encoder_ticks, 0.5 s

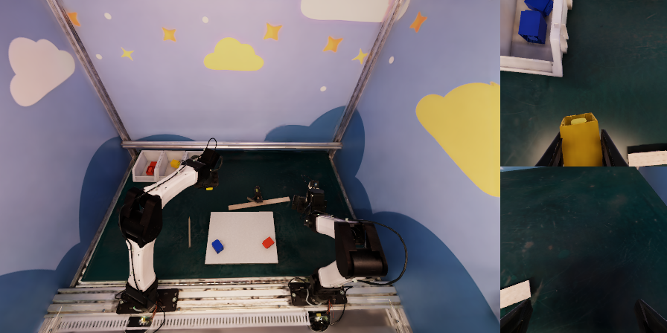R joints -1 84 29 18 8 8, 368 -337 60, 77 -16 -62, -22 -97 -2, 97. L joints -26 115 95 -45 -13 -28, 445 122 112, 46 2 -89, 8 -100 1, 35. Camera -156 -26 891, 67 -5 -74, -4 -100 3
2036,3008,2378,2255,2141,2136,97,1749,3360,3130,1541,1903,1726,35

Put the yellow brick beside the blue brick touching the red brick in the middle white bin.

2036,3008,2378,2255,2141,2136,97,1879,3367,3207,1523,1977,1888,30
